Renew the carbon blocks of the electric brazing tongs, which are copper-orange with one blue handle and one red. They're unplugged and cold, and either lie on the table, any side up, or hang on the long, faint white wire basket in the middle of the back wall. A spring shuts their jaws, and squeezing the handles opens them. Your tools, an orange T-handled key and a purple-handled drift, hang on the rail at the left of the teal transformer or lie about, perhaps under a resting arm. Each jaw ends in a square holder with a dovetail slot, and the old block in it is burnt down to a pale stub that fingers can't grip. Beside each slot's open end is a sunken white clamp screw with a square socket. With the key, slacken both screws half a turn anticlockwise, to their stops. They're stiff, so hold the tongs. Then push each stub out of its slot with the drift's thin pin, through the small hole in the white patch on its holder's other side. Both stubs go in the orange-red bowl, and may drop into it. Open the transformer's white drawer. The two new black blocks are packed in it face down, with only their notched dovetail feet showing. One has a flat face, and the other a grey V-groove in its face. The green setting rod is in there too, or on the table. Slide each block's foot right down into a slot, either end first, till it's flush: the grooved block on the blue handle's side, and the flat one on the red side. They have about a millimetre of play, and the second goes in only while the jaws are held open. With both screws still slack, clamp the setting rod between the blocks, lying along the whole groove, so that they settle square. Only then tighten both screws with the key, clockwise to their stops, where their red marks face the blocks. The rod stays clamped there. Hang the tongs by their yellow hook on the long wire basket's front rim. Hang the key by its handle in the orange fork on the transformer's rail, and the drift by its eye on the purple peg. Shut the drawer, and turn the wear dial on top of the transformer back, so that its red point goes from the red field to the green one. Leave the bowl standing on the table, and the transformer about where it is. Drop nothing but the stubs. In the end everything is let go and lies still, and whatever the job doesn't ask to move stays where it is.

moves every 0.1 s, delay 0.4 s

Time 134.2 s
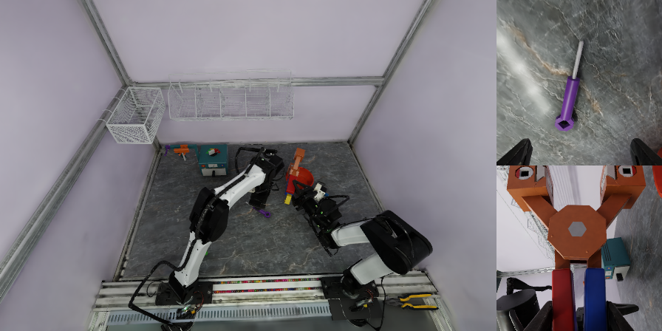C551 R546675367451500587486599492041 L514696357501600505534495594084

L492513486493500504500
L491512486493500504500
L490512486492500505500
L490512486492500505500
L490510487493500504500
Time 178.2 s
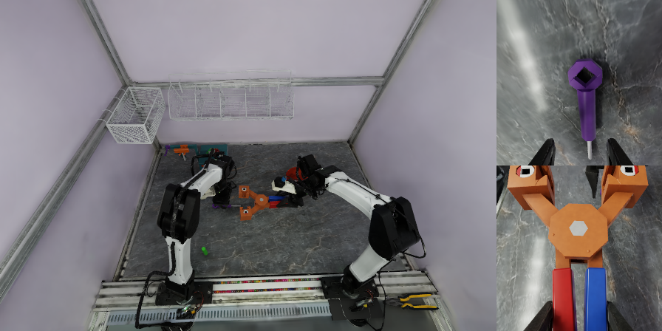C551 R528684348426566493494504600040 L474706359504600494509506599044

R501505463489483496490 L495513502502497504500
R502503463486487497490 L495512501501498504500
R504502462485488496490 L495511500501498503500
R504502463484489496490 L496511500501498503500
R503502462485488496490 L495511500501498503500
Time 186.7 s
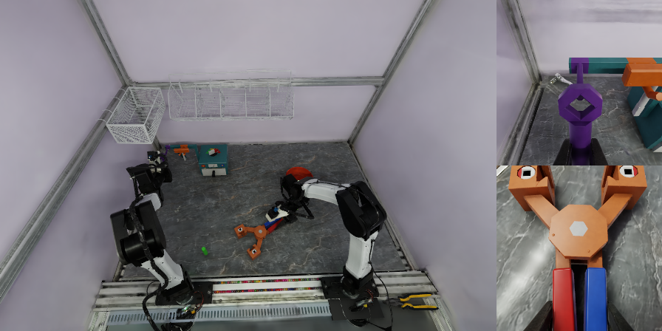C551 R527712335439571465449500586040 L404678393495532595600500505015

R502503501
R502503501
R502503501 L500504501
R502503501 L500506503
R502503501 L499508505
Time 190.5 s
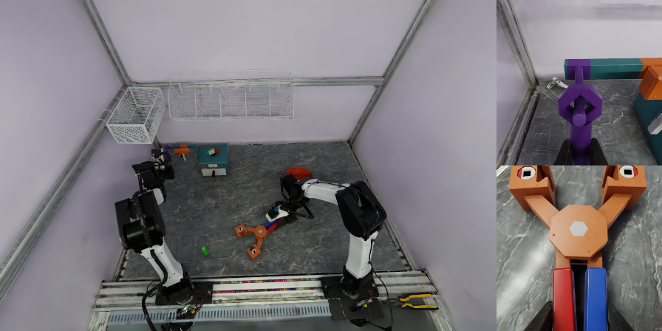C551 R527712335439571464449500586040 L403683401496531595600501504015

R502503501 L499502501
R502503501
R502503501
R502503501
R502503501
R502503501
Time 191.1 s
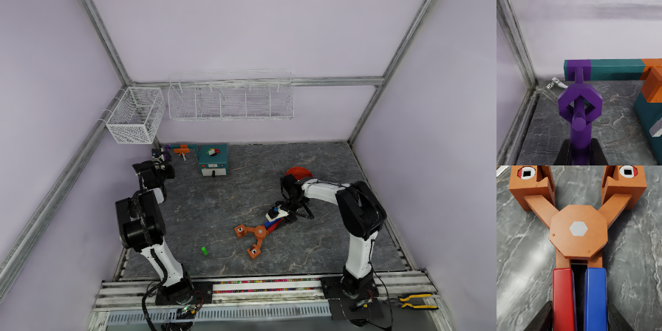C551 R527712335439571464449500586040 L403683402496531595600501504015

R502503501
R502503501
R502503501 L501501500500500500526
R502503501 L500500499500500500526
R502503501 L500500499500500500521
R502503501
R502503501
R502503501
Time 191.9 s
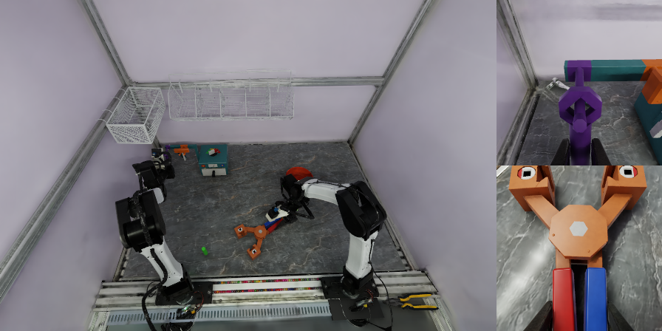C551 R527712335439571464449500586040 L403683402496531595600501504029

R502503501 L500501494
R502503501 L500501488
R502503501 L502503476
R502503501 L503503464
R502503501 L512499464499501501500
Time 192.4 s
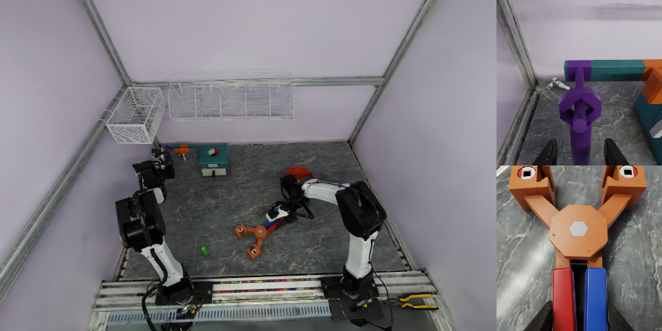C551 R527712335439571464449500586040 L403683402496531595600501504040

R502503501 L521494470499501501500
R502503501 L535497483497502502500
R502503501 L543505490493501501500
R502503501 L545513494490500500500
R502503501 L528515491490498500500
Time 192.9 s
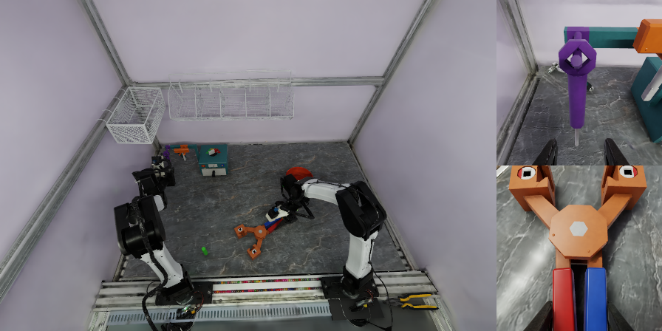C551 R527712335439571464449500586040 L405687393495534594600499506040

R502503501 L524518489489496500500
R502503501 L526519489488496500500
R502503501 L534519489487496499500
R502503501 L527515490489497499500
R502503501 L525513490489496500500
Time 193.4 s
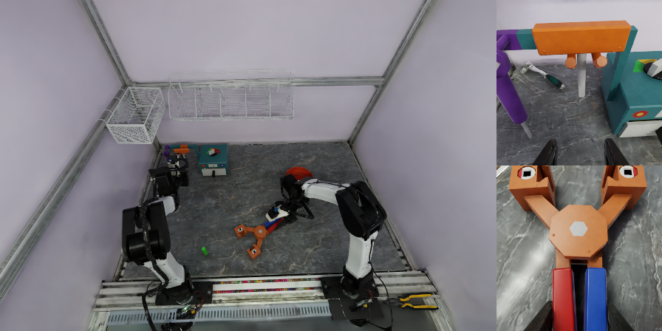C551 R527712335439571464449500586040 L422687393499538592600501500040

R502503501 L525510492489495500500
R502503501 L533509494489496500500
R502503501 L526505495492497500500
R502503501 L520508495491496501500
R502503501 L516512494490495501500
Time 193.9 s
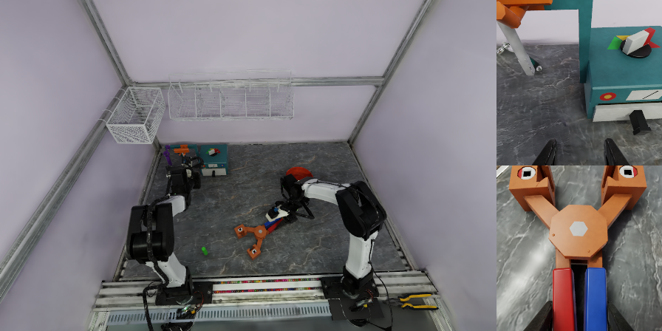C551 R527712335439571464449500586040 L435693392499550587600501501040

R502503501 L518513496490496501500
R502503501 L520516495490497501500
R502503501 L513518494490497501500
R502503501 L506519496491496501500
R502503501 L502516499493497501500
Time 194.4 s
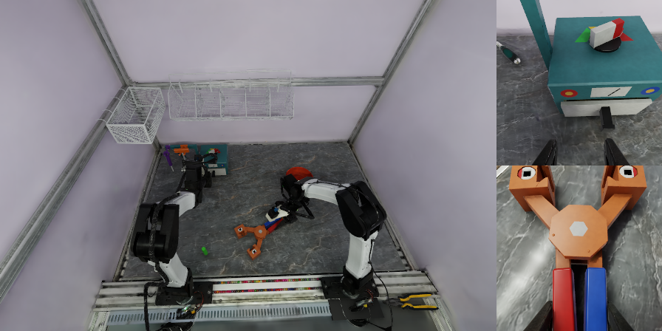C551 R527712335439571464449500586040 L447693392499555583600500501040

R502503501 L501516500494497501500
R502503501 L501515500494498501500
R502503501 L502513500495498502500
R502503501 L502512501495499502500
R502503501 L501512500495499502500
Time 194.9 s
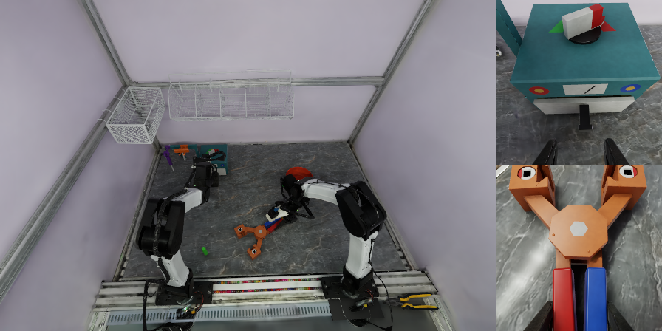C551 R527712335439571464449500586040 L453697393498560580600500502040

R502503501 L499510498496499501500
R502503501 L498509496496499501500
R502503501 L498508495496499501500
R502503501 L498507495496499502500
R502503501 L498508495496499502500
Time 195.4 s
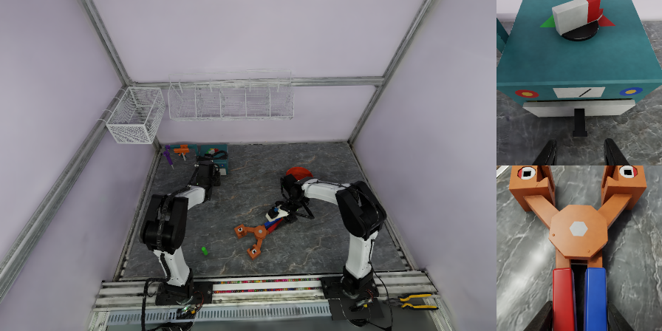C551 R527712335439571464449500586040 L455699395498562579600500503040

R502503501 L498508495496499502500
R502503501 L499506496497499501500
R502502501 L499505497
R502503501 L499503498
R502503501
R502502501
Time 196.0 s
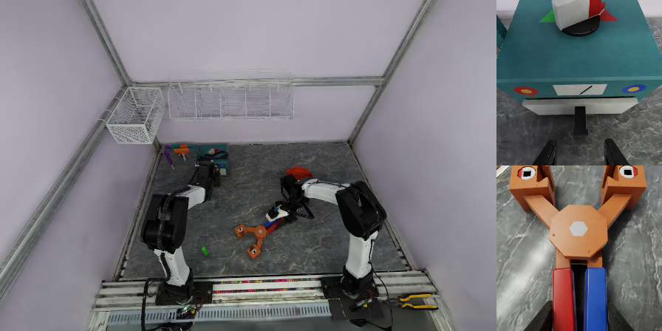C551 R527712335439571464449500586040 L455700395497563578600501503040

R502502501
R502503501
R502503501 L500505507
R502502501 L501508512499500499500
R502503501 L501507512
R502503501 L501504512
R502502501 L501502511500500499500
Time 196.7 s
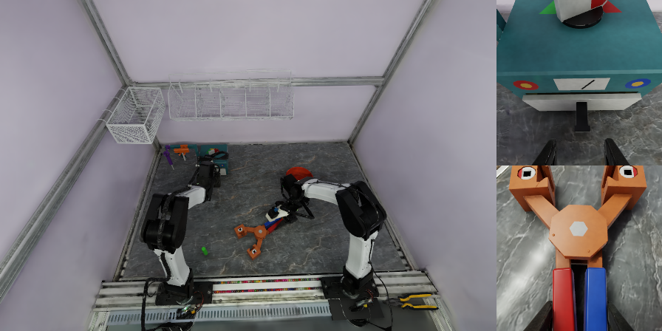C551 R527712335439571464449500586040 L454701394496564577600501504040

R502502501 L501502512
R502502501 L501502509
R502503501 L500503507
R502503501 L500503507
R502503501 L500504508
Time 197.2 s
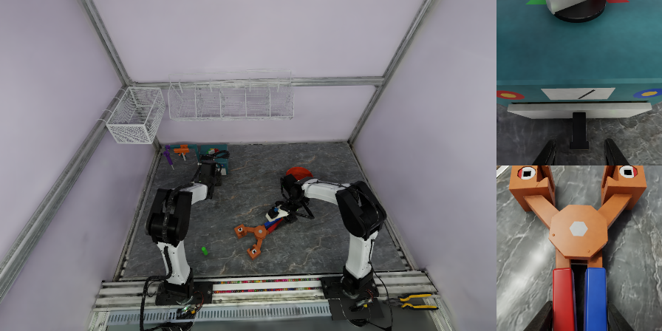C551 R527712335439571464449500586040 L455705398496566575600501504040

R502502501 L500503508
R502502501 L499501506
R502503501 L499498506
R502502501 L499496505
R502502501 L499495505
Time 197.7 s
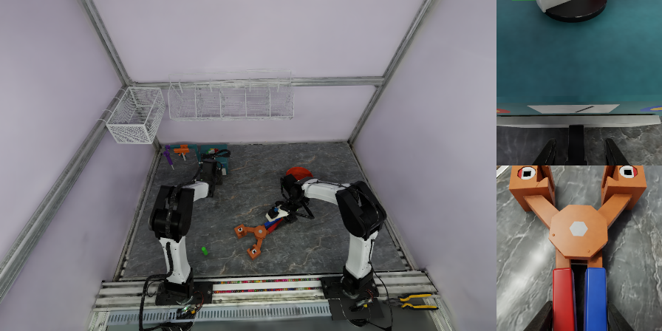C551 R527712335439571464449500586040 L455707401496567575600501504040

R502503501 L499496504
R502503501 L499496504
R502502501 L499496503
R502503501 L499497503
R502503501 L500497502
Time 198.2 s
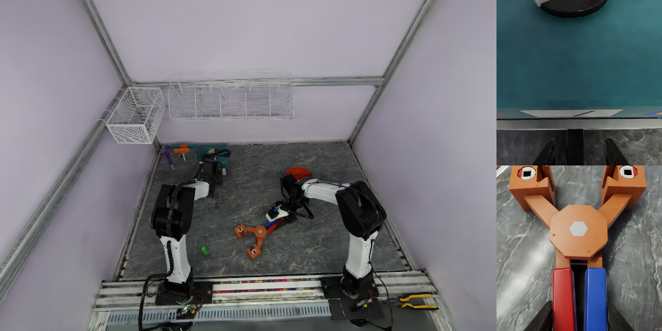C551 R527712335439571464449500586040 L455708401496567574600501504040

R502502501 L501498502
R502502501 L501499501
R502502501
R502502501
R502503501 L500500500500500500466
R502503501 L500500500500500500466
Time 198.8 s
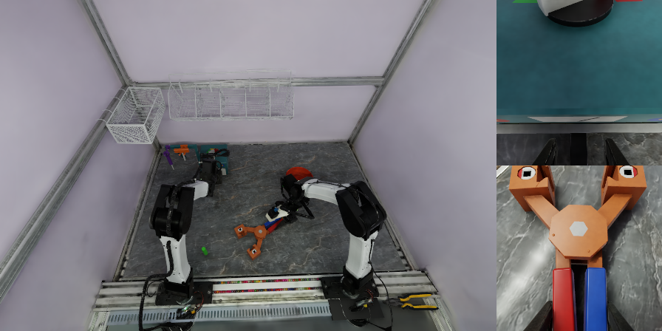C551 R527712335439571464449500586040 L455708402496566575600501504040

R502502501 L500500500500500500484
R502502501 L501500500500500499491
R502503501 L501500500500500499491
R502503501 L501500500500500499491
R502503501
